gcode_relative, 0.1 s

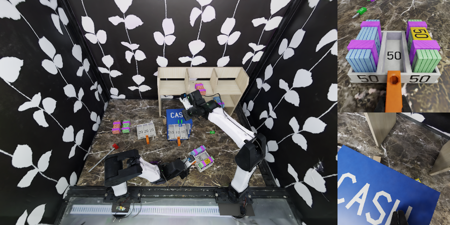R 409 -48 221, 52 31 -80, 52 -86 0, 2. L 157 -74 44, 46 -72 -52, -86 -50 -6, 16. Camera -134 55 883, 64 0 -77, 1 -100 1

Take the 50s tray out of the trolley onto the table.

T1 G91 G1 X0.0 Y0.0 Z0.0 A0.0 B0.0 C0.0 S2.1
T2 G91 G1 X-1.1 Y-1.7 Z-0.9 A-0.4 B0.1 C-2.2 S0.0
